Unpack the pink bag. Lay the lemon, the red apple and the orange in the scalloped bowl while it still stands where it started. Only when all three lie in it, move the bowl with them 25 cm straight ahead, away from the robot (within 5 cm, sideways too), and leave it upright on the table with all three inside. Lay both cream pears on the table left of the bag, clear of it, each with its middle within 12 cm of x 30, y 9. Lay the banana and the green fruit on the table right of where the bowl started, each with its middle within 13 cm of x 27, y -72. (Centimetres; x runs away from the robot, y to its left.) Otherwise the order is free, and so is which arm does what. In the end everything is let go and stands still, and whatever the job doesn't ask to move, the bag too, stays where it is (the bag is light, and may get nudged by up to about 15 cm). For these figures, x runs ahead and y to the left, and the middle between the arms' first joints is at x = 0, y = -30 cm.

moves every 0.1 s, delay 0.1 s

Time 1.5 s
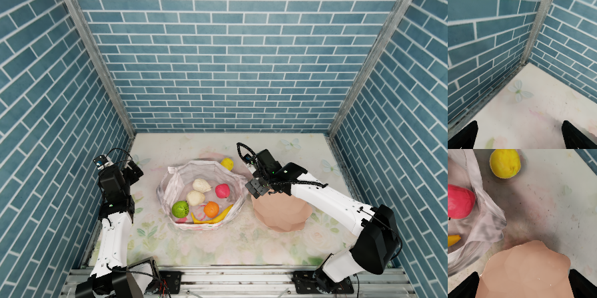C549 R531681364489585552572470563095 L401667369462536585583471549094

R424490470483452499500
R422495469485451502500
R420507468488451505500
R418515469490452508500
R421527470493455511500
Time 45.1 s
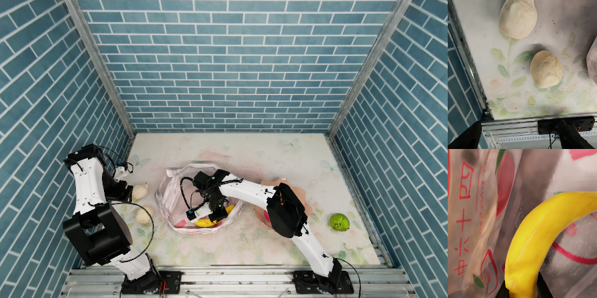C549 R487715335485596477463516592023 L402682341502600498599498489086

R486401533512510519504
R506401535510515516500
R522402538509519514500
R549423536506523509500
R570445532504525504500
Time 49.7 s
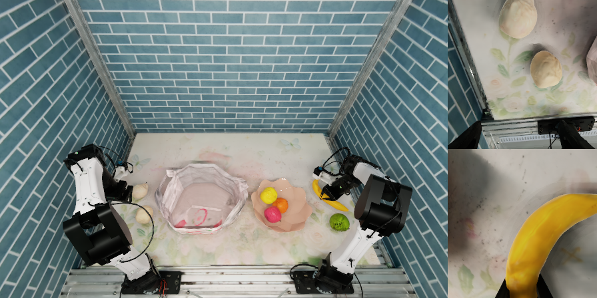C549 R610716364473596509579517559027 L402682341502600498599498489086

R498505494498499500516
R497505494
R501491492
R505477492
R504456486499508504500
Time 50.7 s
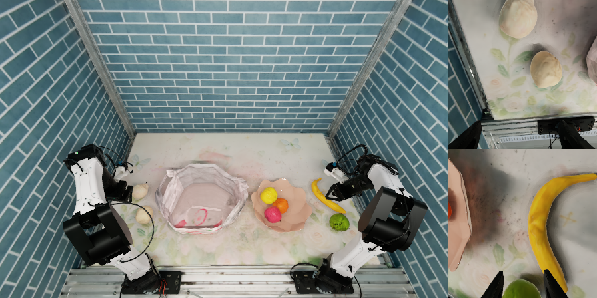C549 R609700355466592517589526538041 L402682341502600498599498489086

R459484466491542533500
R459488468491542534500
R464496473492535530500
R470503478494529526500
R482501491497519517500
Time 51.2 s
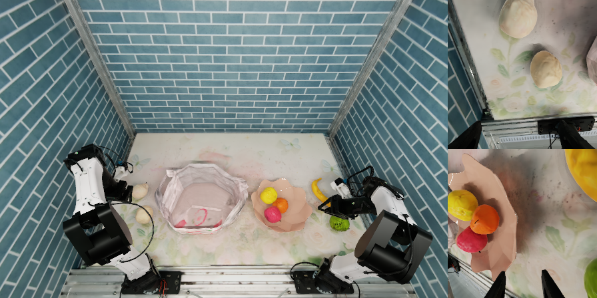C549 R594698340445579527580559490038 L402682341502600498599498489086

R491497500500512510500
R498492507503506504500
R499492506504504502500
R499492504504503502500
R499493503503502501500
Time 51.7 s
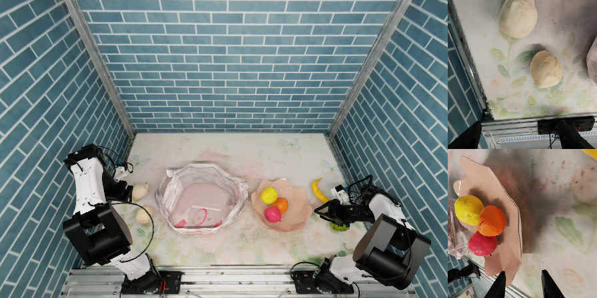C549 R592700338441574531572566478038 L402682341502600498599498489086

R499494502503502501500
R499497501
hold
hold
hold
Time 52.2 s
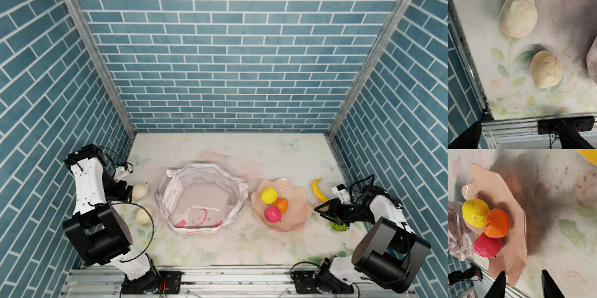C549 R591698339441573534570568479038 L402682341502600498599498489086

hold
R494510505
R489519510
R483526514
R481528518
R485524519
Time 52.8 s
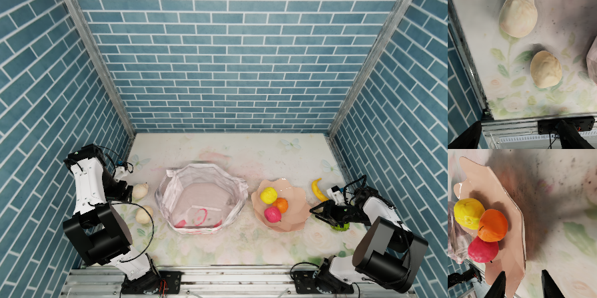C549 R587704340440573533570568478038 L402682341502600498599498489086

R488521518
R495513515
R499507512
R501503509
R500503506
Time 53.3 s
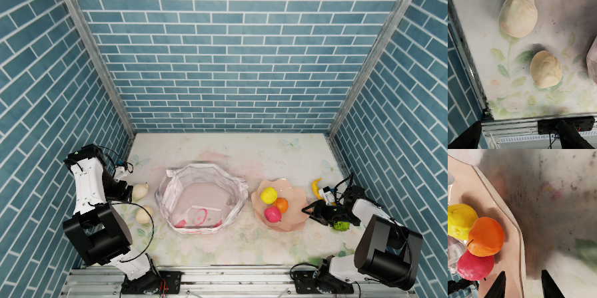C549 R583709343441573534570568477038 L402682341502600498599498489086

R499503504499499500492
R498502503499499500492
R499501502499499500484
R500499503501499499484
R502499503501499499485
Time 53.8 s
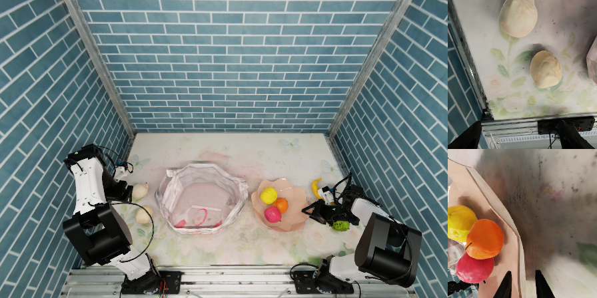C549 R583710344440573534570568477022 L402682341502600498599498489086

R501499502501499499488
R502499502501499499491
R502498502501500499494
R501496502
R501494503
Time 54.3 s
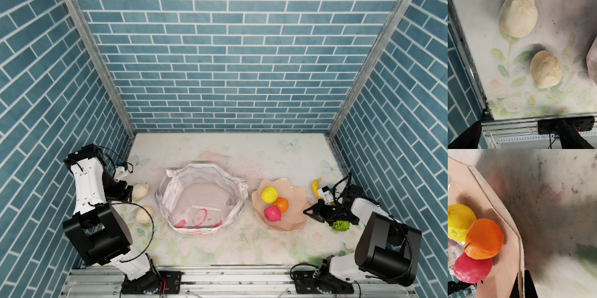C549 R583710344441573533570568477003 L402682341502600498599498489086

R501491503
R501489503
R499490501
R498493500
R497495498
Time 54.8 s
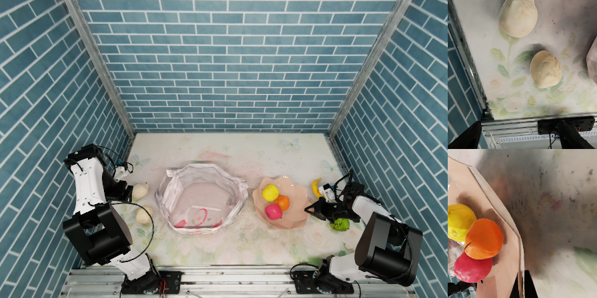C549 R584709345442574534571567478003 L402682341502600498599498489086

R498495498
R498495499
R498495499
R498495500
R499496501
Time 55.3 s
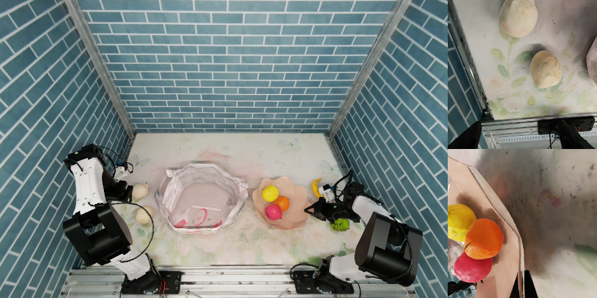C549 R584708345441574533571567477003 L402682341502600498599498489086

R499496501
R499497501
R499498501
hold
hold
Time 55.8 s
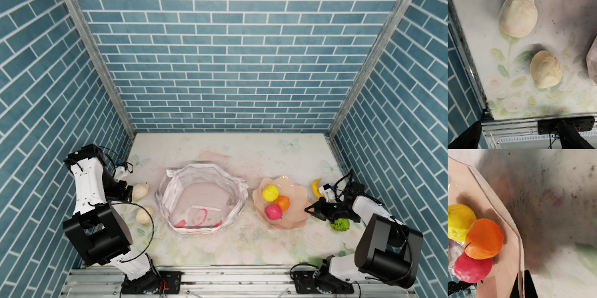C549 R584708345442574534571567477003 L402682341502600498599498489086

hold
R499498512
R499498523501499502498
R500498541
R501501552
R502502559
R502501562
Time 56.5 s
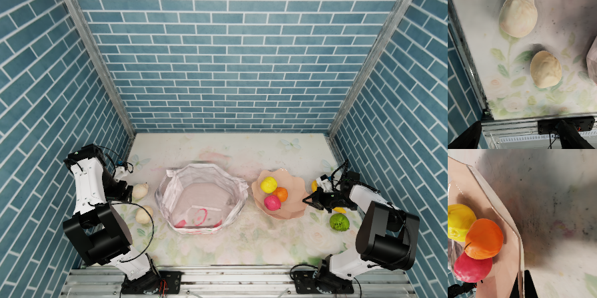C549 R583706357440573532571567479003 L402682341502600498599498489086

R502502562
R502504561
R502505561
R503507560
R503508560
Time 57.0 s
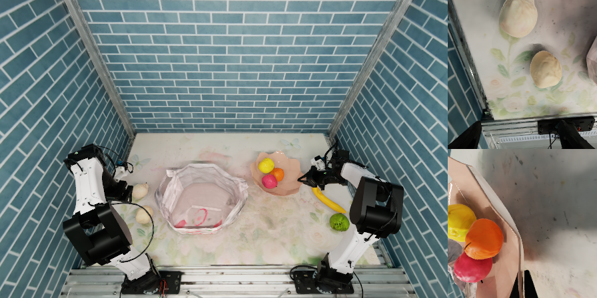C549 R583705382439572534570569480003 L402682341502600498599498489086

R503509558
R503513548498502499498
R503516539497502499498
R503519525497502499498
R503520519497502498498
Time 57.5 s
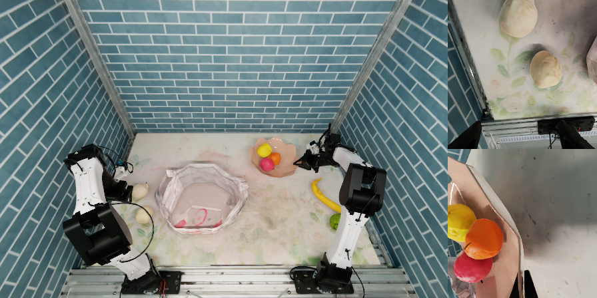C549 R584706404439571535569570480003 L402682341502600498599498489086

R503517511497501498498
R503514507498501498498
R503511504499501497498
R504511502499501497498
R504510502499501497532
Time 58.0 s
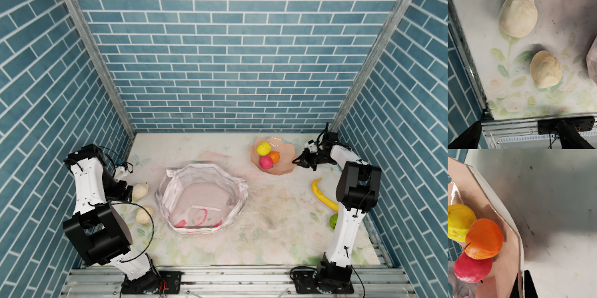C549 R583708407438571534568570478003 L402682341502600498599498489086

R504510502500501497532
R504510502500501497522
R504510502
R509503497
R515496492498500498500
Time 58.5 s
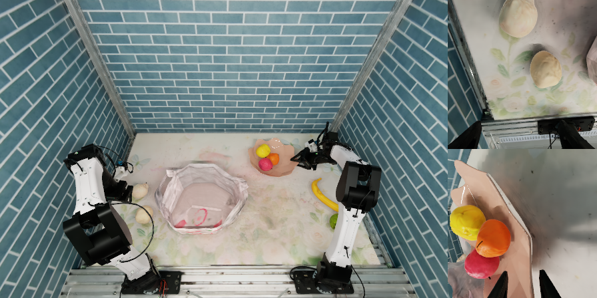C549 R584708408439571535568570479033 L402682341502600498599498489086

R524484486
R531472482
R536460479
R534451477
R524446478
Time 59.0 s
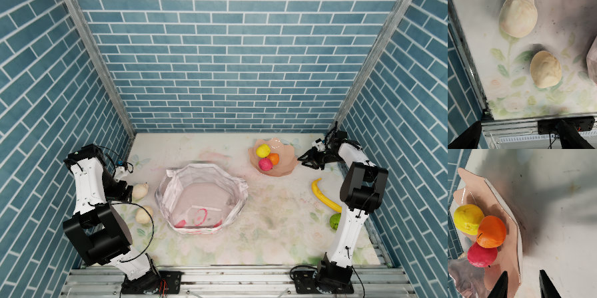C549 R592703405440572534569568476033 L402682341502600498599498489086

R516442479
R507455482
R502468483
R500479485
R500483488
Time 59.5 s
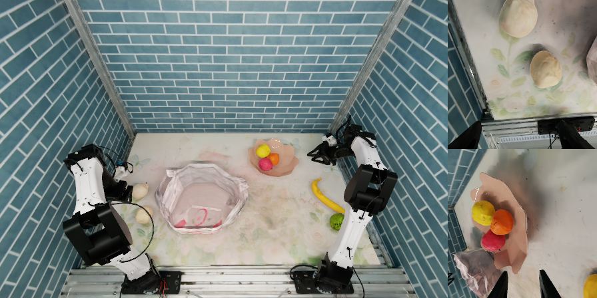C549 R598691402440573533570568477033 L402682341502600498599498489086

R501482491
R502482493
R502483494
R501487497
R500493499
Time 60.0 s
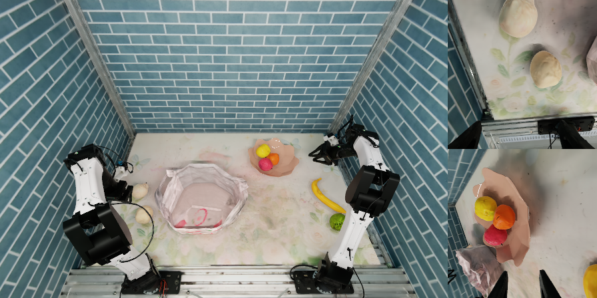C549 R598688400440573533570568477034 L402682341502600498599498489086

hold
R500503501
R500503501
R500503501
R500503501
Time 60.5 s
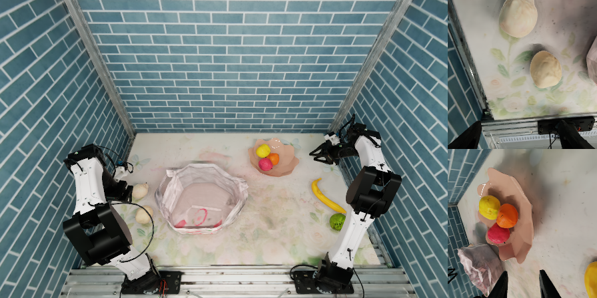C549 R598686399439572533570568478034 L402682341502600498599498489086

R500503501
R500503501
R500503501
R500502501
R500502501
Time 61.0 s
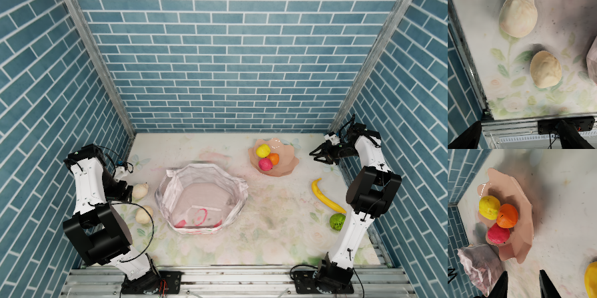C549 R598686399439572534570568478034 L402682341502600498599498489086

R500502501
R500502501
R500502501
R500502501
R500502500
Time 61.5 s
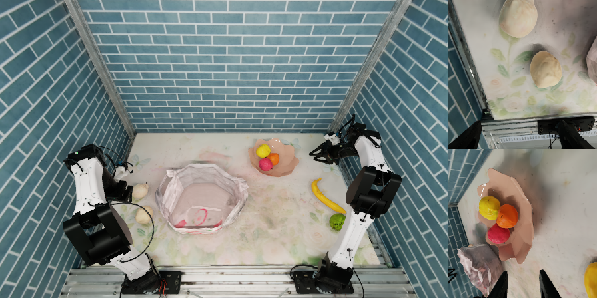C549 R598686399439572534570568479034 L402682341502600498599498489086

R500502500
R500502500
R500502500
R500502500
R500502500
done
